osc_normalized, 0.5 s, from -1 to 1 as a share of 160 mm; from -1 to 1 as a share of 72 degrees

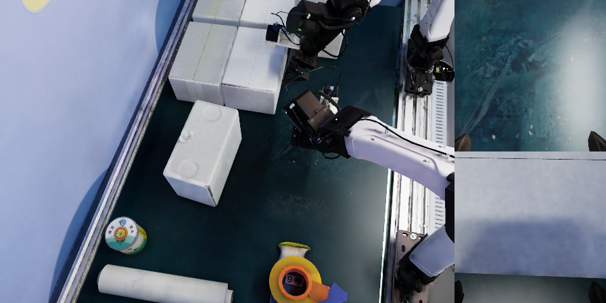R 369 -166 111, 48 4 -88, 2 -100 -4, 96. L 253 38 117, 0 -52 -85, -100 -3 2, 96. Camera 304 477 896, 19 -40 -90, -96 -25 -10

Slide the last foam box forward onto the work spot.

[0.206, 0.360, 0.401, 0.179, -0.054, -0.034, -1.00, 0.552, 0.570, 0.460, -0.184, 0.050, 0.277, -0.99]
